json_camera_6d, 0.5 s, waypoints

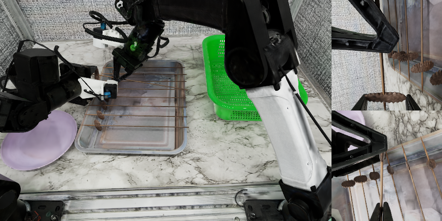R -135 -92 584, -57 63 53, 29 -44 85, 1. L -209 -100 594, 28 -43 86, -10 88 47, 45. Camera 500, -2 -66 -75
{"right": {"position": [-0.135, -0.092, 0.584], "rotation": [-0.769, -0.636, -0.064, 0.294, -0.441, 0.848], "gripper": 0.001}, "left": {"position": [-0.209, -0.100, 0.594], "rotation": [0.955, 0.216, -0.202, -0.100, 0.879, 0.466], "gripper": 0.045}}

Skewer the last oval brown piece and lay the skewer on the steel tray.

{"right": {"position": [-0.136, -0.092, 0.583], "rotation": [-0.768, -0.637, -0.068, 0.285, -0.435, 0.855], "gripper": 0.000}, "left": {"position": [-0.197, -0.098, 0.590], "rotation": [0.954, 0.218, -0.203, -0.102, 0.879, 0.466], "gripper": 0.044}}
